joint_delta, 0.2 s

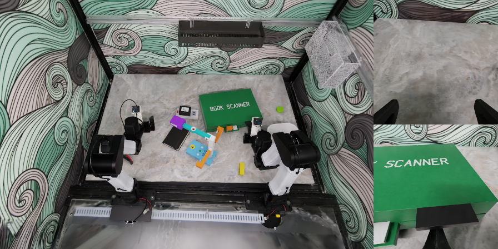R joints 9 104 14 69 4 2, 367 -257 46, 93 8 -35, 9 -100 0, 0. L joints 1 93 23 44 2 -3, 392 303 71, 90 -3 -43, 0 -100 7, 92. Camera -159 45 956, 50 3 -86, 3 -100 -1

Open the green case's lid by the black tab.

R502347542300501502500
